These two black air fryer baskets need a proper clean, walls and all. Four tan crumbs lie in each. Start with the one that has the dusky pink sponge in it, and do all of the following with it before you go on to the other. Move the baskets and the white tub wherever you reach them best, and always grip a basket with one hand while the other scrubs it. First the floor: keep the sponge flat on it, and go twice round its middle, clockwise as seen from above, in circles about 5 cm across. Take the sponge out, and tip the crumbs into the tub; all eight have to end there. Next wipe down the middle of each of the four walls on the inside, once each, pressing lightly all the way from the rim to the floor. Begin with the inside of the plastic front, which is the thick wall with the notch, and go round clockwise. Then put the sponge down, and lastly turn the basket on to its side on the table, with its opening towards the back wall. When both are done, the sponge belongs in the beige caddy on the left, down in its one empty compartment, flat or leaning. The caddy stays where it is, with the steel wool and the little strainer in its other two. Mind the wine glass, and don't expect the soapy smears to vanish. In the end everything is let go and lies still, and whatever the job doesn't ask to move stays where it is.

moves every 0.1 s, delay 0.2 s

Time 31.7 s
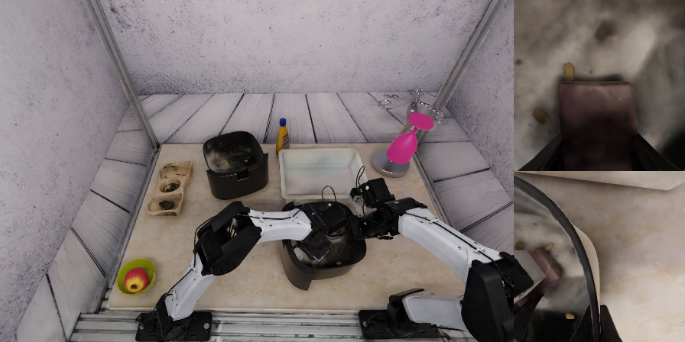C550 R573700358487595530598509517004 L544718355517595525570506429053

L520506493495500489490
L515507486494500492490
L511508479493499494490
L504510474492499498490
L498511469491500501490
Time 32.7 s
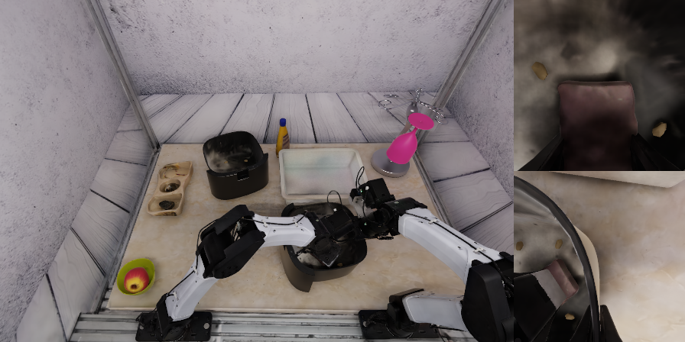C550 R574700358487595529598508518004 L550718348525595521571497429053

R499499502 L458505489496499517490
R499499502 L460503497498500516490
R499499502 L462500504500501515490
R499499502 L469499511502501512490
R499499502 L473499518503501509490
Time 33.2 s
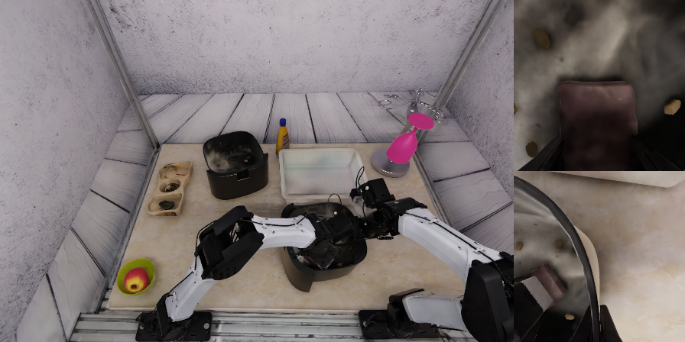C550 R574700358487595529598508518004 L545719346515597520570504429053

L481500523504500505490
L488501525504500502490
R500501496 L497503523504500498490
R500501496 L505505522504500495490
R501501496 L513506516502500492490
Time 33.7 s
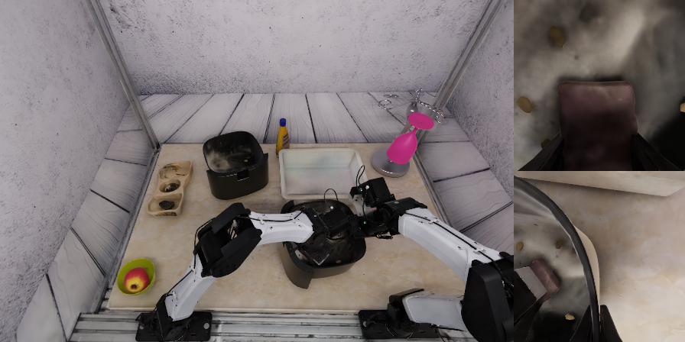C550 R573700359486594532598508517004 L542718352514596523570507428053

R501501496 L519507511501500490490
R500501496 L520506502498500490490
R500501496 L520506495496500490490
R500501497 L517507488495500491490
R500501498 L515507482493500492490
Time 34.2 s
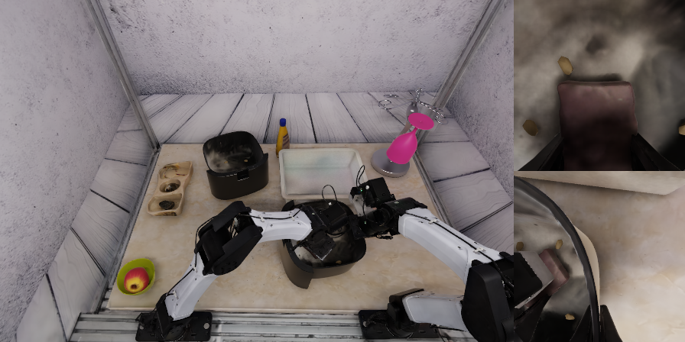C550 R574700359487594531598508516004 L547718355522594525570503429053

L508508476492499496490
L501510471492500499490
L492511470492500504490
R498499502 L483511469492499507490
R498499502 L473510471491499511490
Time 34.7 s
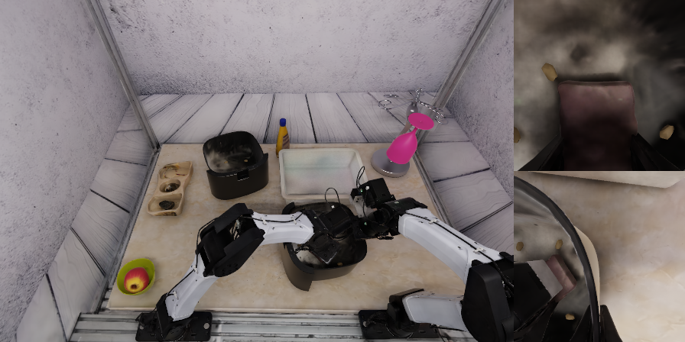C550 R574700358487595529598508516004 L551718351526594522571497429053

R498499502 L465509472492499515490
R499499502 L460507480493499517490
R499499502 L458505487495499517490
R499499502 L460503496498500516490
R498499501 L462501503500500515490
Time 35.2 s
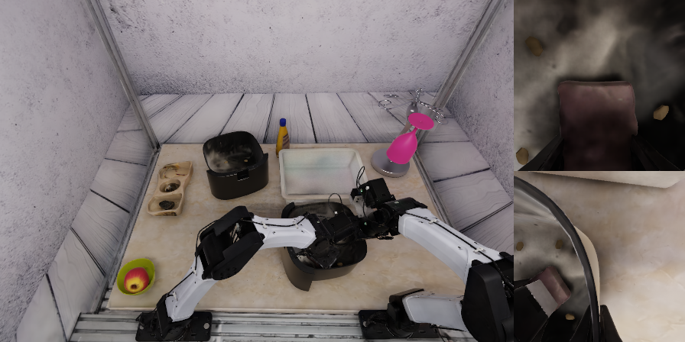C550 R574700358487595529598508516004 L547719346520596520571500429053

R498499501 L468500509501501513490
R499499501 L472499517503501510490
L480500523504500506490
L488501526504500502490
L497502524504500498490
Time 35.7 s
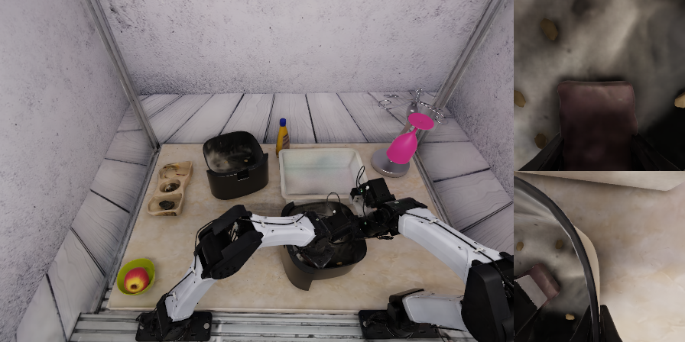C550 R574700359487594530598508517004 L542718349512597521569507428053

L505504523504500495490
R500501498 L514505518503500492490
R500501498 L520506513502500489490
R500501498 L509496500499496494490
R501501498 L496486488497492500490
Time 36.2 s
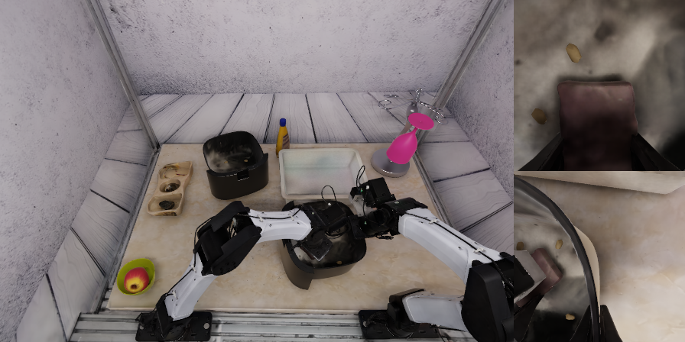C550 R574700359487594531598508517004 L544718354517595525570506429053

R500501498 L490469483497492502490
R500501498 L488451483497493503490
R500501498 L491434488499496501490
R501501498 L494422495501497498490
R501501498 L493421498502498498490
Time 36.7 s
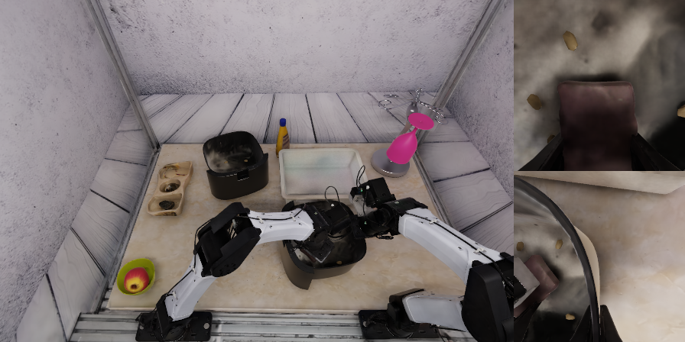C550 R574700359487594531598508517004 L543714351513597522574505433053

R500501498 L490425497
R500501498 L489436497501498500490
R500501498 L489444497
L490450497501499499490
L492452498
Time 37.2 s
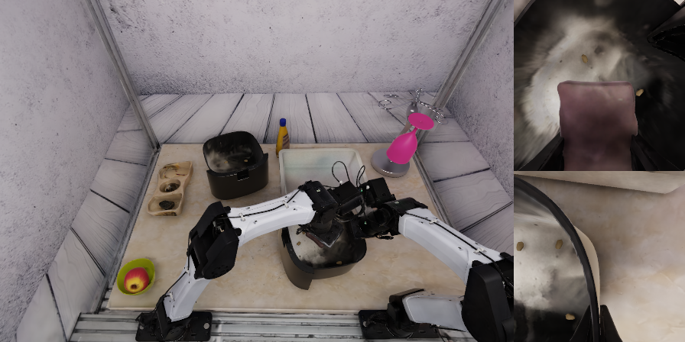C550 R574700359487594531598508517004 L544688351516596523575503434053

L492467499
L492481499
L491498498
L493501499
L496501500
